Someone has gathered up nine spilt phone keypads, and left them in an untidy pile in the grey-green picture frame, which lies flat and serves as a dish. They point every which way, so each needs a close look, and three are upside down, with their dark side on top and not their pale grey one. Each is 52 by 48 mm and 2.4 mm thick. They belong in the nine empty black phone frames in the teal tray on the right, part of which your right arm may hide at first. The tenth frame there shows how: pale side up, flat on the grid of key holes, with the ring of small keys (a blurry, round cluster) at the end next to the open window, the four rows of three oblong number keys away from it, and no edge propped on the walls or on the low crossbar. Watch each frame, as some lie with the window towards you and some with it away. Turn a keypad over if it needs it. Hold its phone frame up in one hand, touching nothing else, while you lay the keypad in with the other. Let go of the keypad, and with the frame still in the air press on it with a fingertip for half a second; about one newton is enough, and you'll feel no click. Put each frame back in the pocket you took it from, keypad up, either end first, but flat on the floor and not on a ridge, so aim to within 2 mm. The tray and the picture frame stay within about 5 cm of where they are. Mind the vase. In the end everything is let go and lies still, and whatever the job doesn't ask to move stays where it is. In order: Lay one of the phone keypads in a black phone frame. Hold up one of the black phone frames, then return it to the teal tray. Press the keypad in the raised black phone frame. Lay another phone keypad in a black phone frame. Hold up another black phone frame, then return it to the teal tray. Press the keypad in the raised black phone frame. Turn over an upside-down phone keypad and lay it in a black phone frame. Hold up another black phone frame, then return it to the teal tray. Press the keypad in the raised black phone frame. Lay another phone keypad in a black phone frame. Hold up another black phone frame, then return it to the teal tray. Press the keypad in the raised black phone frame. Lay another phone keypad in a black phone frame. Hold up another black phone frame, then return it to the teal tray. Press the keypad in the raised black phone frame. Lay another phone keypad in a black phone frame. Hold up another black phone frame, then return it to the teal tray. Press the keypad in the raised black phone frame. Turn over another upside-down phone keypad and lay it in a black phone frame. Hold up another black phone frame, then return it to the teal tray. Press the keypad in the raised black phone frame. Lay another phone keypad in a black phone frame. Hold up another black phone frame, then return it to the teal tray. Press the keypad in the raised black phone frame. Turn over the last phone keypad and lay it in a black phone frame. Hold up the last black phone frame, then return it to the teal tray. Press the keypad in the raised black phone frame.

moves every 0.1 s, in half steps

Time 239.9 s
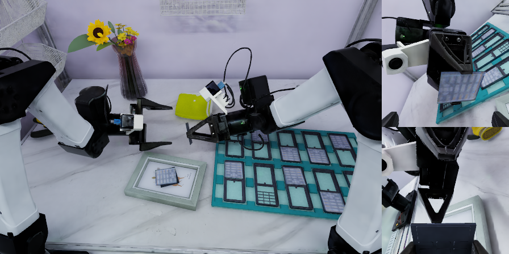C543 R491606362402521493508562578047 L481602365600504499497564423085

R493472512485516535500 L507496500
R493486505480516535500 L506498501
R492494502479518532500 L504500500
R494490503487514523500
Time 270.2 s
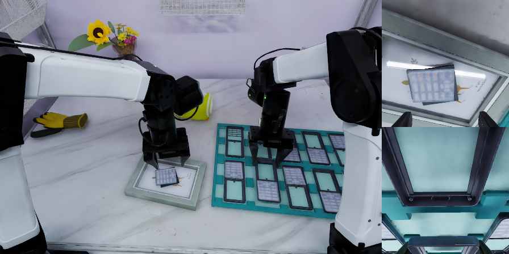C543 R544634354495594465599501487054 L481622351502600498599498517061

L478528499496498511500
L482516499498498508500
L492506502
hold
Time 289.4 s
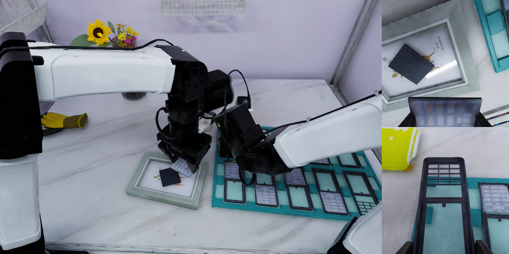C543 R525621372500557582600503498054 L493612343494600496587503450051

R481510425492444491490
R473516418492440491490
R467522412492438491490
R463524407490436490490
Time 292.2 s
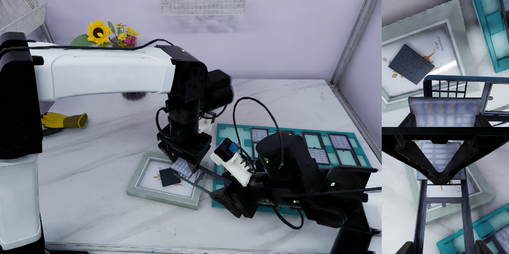C543 R508619329434561544554499584054 L493612343494600496587503450051

R502514489497494498490
R502512492
R503510495
R504508498
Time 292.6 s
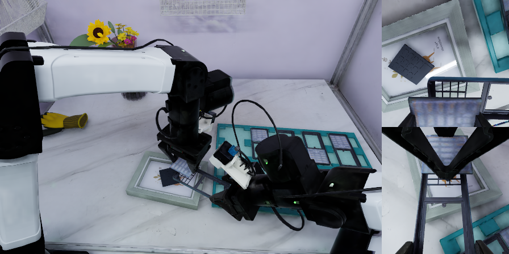C543 R508621328433562541552500585054 L493612343494600496587503450051

R503504499
hold
hold
hold
L505510496499500497500
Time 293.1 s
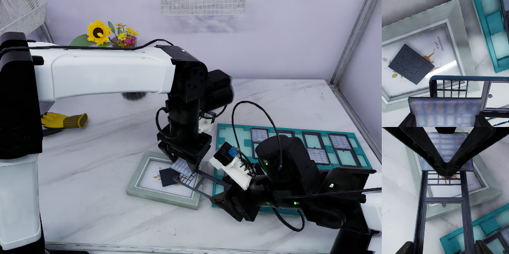C543 R508621328433562541552500585054 L493612343495600496587503450051

L509516492
L511522488498500496500
L506520485
L504522481
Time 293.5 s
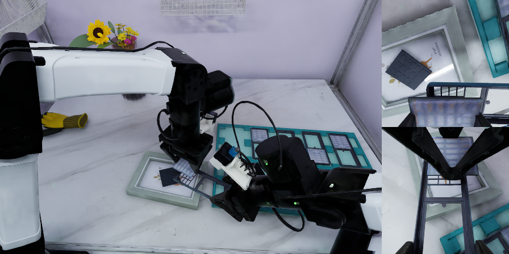C543 R508621328433562541552500585054 L494613344497600497587502451051

L505522480497498498500
L507526476
L506522478
L509516480
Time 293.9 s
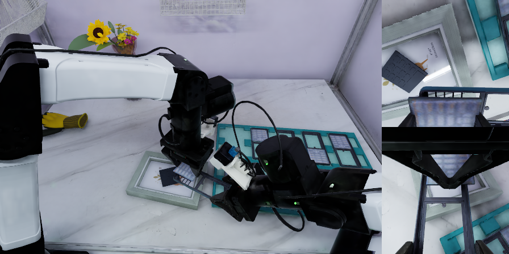C543 R508621328433562541552500585054 L495615343497600497587501451051

L506516481495500497500
L502516480
L499514481
L501510482
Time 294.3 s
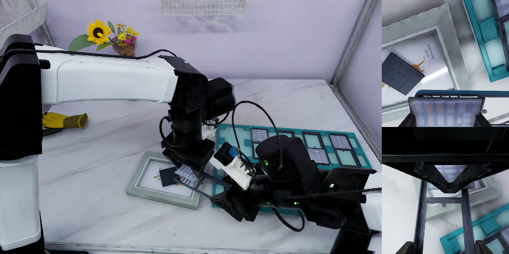C543 R508621328433562541552500585054 L496616342498600497587500451051

L500508484
L498508483
L498508483
L499506486
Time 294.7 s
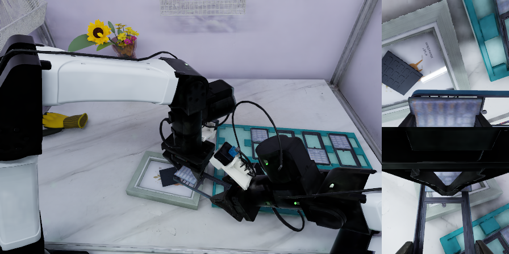C543 R508621328433562541552500585054 L495617341498600496587500451051

L501502491
hold
hold
hold
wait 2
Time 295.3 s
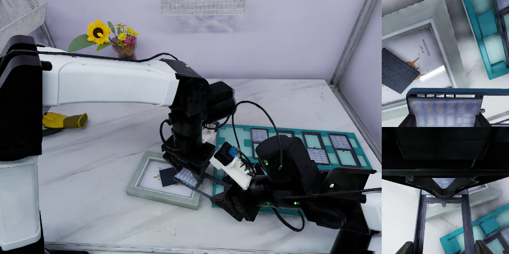C543 R508621328433562541552500585054 L496617340498600495587499451051

L499498502500500500514
L499498502500500500509
hold
hold
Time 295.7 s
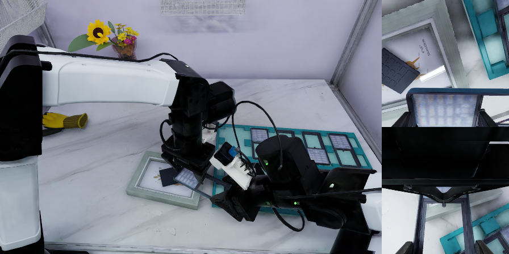C543 R508621328433562541552500585054 L496617340498600495587499451060

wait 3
L497492501
L497484501
L487482506
L480478514
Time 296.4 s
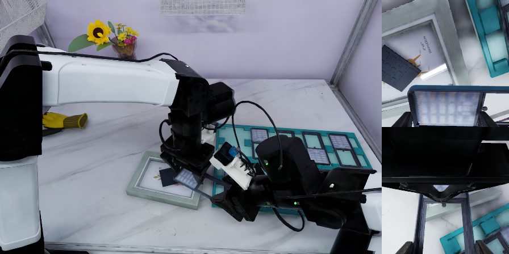C543 R508621328433562541552500585054 L495617340497600494587500451060

L475480520
L468484523
L472492516
L479502509
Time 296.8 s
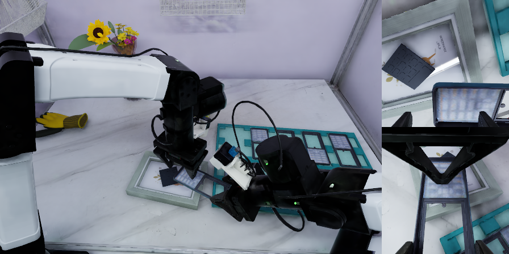C543 R508621328433562541552500585054 L490617343497600494588500452060

L493512505
L500518504
L503524506505502496500
L505528507505500496500
